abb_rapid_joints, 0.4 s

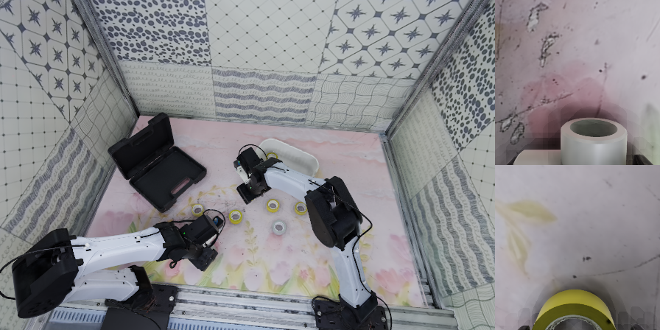R joints 39 126 94 -41 1 0, 372 12 21, 22 19 -96, 65 -76 0, 56. L joints -52 67 26 -31 -6 -14, 146 145 20, 23 -18 -96, -59 -81 1, 69. Camera -106 -6 886, 57 4 -82, 9 -100 1
T_ROB_R: MoveAbsJ [39.3,126.3,94.2,-40.7,1.0,-0.5], vmax, fine, tool0;
T_ROB_R: g_MoveTo 56.1;
T_ROB_L: MoveAbsJ [-52.3,67.3,26.4,-31.4,-6.2,-14.1], vmax, fine, tool0;
T_ROB_L: g_MoveTo 69.5;

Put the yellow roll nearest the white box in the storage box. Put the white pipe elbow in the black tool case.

T_ROB_R: MoveAbsJ [39.3,125.9,94.8,-41.4,1.0,-0.5], vmax, fine, tool0;
T_ROB_R: g_MoveTo 32.5;
T_ROB_L: MoveAbsJ [-51.9,66.9,27.3,-32.6,-6.2,-13.8], vmax, fine, tool0;
T_ROB_L: g_MoveTo 43.8;
